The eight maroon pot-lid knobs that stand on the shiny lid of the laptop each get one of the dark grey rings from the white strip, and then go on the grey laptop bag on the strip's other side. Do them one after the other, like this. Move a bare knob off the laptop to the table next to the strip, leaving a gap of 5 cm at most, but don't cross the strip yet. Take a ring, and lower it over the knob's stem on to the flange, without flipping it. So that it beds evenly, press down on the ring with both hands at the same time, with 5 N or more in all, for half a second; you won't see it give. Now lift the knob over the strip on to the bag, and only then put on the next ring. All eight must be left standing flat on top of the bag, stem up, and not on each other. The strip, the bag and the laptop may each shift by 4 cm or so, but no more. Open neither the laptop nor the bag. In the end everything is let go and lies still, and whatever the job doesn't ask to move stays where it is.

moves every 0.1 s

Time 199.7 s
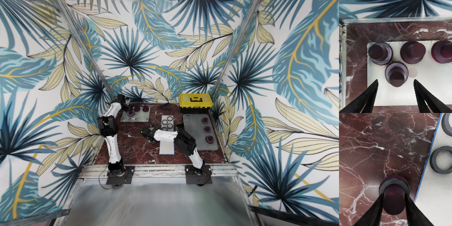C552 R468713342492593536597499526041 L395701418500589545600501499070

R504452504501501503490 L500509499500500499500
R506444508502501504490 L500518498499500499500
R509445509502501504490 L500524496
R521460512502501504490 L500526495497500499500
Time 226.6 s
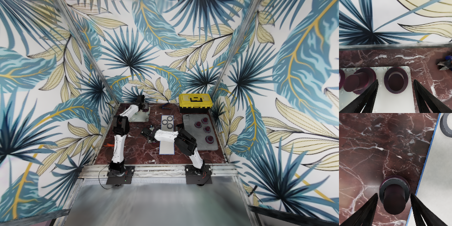C552 R468713343490592537596500526064 L434701435500573568600501499069

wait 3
L500501499
L500501499
hold
hold
R500501500500500500474
R501501500500500500474
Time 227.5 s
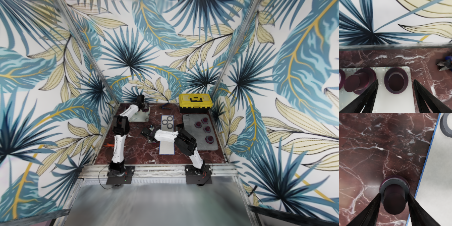C552 R468713343490592537596500526046 L434701435500573568600501499069

R502502499499500499460 L501506504
R503503499499500499460 L502511509501500499500
R502488499499500500460 L501522505499500499500
R501473499500501501461 L500529499498500500500
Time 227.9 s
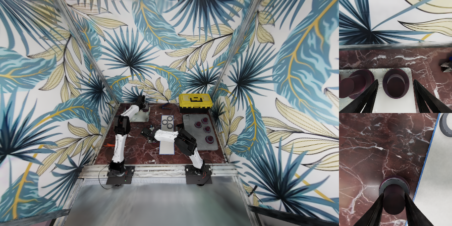C552 R469713343491593536596499526040 L434705437500574567600501499069

R501467499500501501461 L500525497
R506457502501501503490 L500520497
R513451503502502504490 L500516498
R517449504502502504490 L500512500
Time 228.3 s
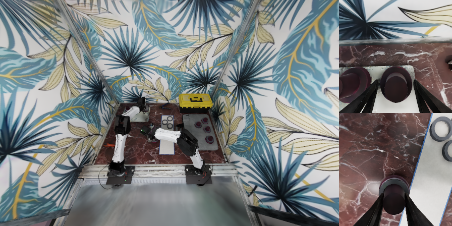C552 R470705342492593536597499526040 L434710436500575567600501499069

R527460506502502505490 L500512499500500499494
R538475508502503504490 L500513498500500499494
R544489506501503502490 L500514496
R544495505 L499514495500500500474
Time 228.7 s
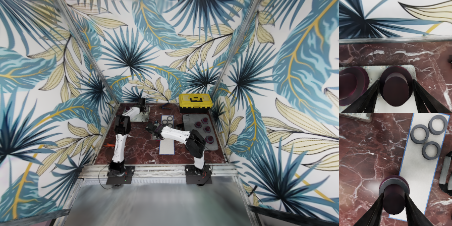C552 R481698344492593537598499522040 L434712436500574567600501499059

R540495505501501503490 L500512496500500500474
R539493506501501504490 L499513493499500500486
R540491507502501504490 L499516489496500500460
R540491507502501504490 L499518488495500500460
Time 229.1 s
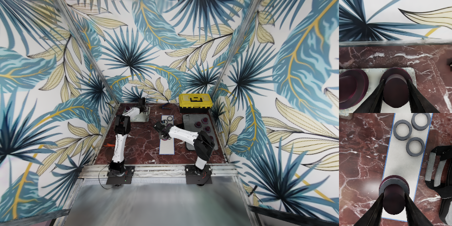C552 R495699345494593537598499518040 L434711437500572570600501499044

R539493505502500504490 L498518487494500500460
R540494505502500504490 L499504489495500500490
R541495505502500503490 L499490491496500500490
R539495504502499503490 L499479492497500500490
